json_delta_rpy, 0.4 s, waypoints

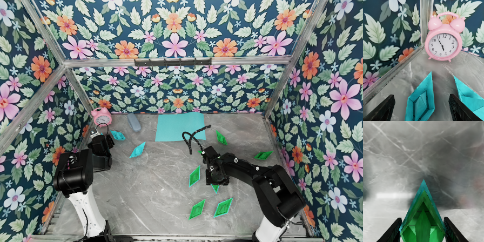R 271 -153 29, 10 0 -100, 1 -100 0, 53. L 490 472 81, 78 52 -34, 55 -83 0, 73. Camera -85 -24 910, 65 4 -76, 2 -100 -3

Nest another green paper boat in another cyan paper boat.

{"right": {"position": {"x": 2.2, "y": -0.9, "z": 25.5}, "rotation": {"roll": 0.1, "pitch": -0.1, "yaw": -0.3}, "grip": 0.74}, "left": {"position": {"x": -1.8, "y": 1.0, "z": -39.1}, "rotation": {"roll": 0.0, "pitch": 0.6, "yaw": -0.2}, "grip": 0.70}}
